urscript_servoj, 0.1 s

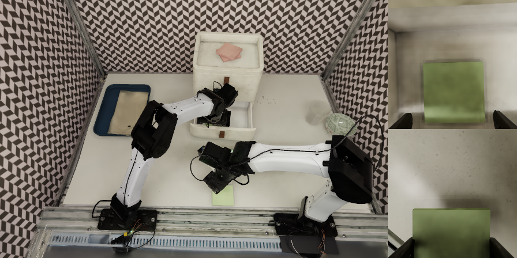R joints 69 92 59 -43 6 21, 136 -9 60, 18 19 -97, 72 -70 0, 75. L joints -43 126 100 -44 -16 -34, 404 3 49, 42 -2 -91, -9 -100 -2, 85. Camera -198 47 859, 57 4 -82, 3 -100 -2
servoj([1.1973, 1.5997, 1.0277, -0.7521, 0.1015, 0.3749]) # right
rq_move(51) # right
servoj([-0.7437, 2.1975, 1.7509, -0.7728, -0.2739, -0.5894]) # left
rq_move(24) # left

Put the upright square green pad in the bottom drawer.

servoj([1.1389, 1.4378, 0.9946, -0.8422, 0.1355, 0.4131]) # right
rq_move(162) # right
servoj([-0.7546, 2.1333, 1.7448, -0.8321, -0.2923, -0.6041]) # left
rq_move(23) # left
